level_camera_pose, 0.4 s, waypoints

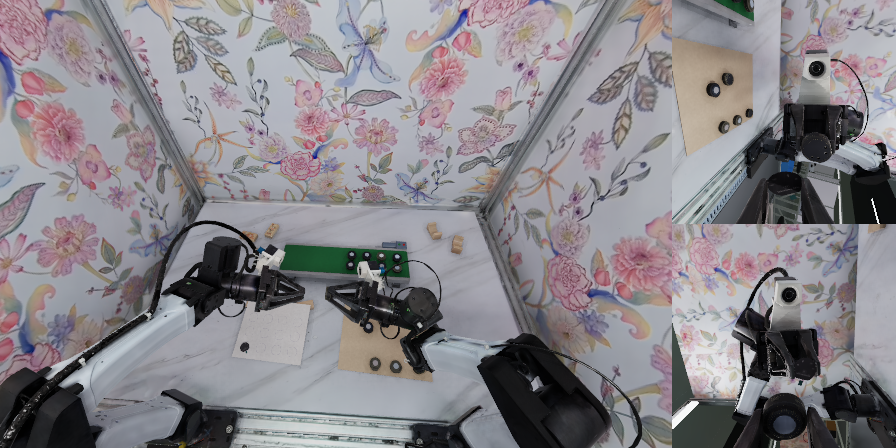R -10 575 288, -96 -12 24, -14 99 -6, 29. L -92 585 296, 95 31 3, 30 -95 3, 24. Camera 809, -1 76 65, 100 1 0
R497644322404488524486599494029 L477646324595531503530405503024

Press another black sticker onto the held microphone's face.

R498642322404487525485599496022 L480640323599517497517401499020
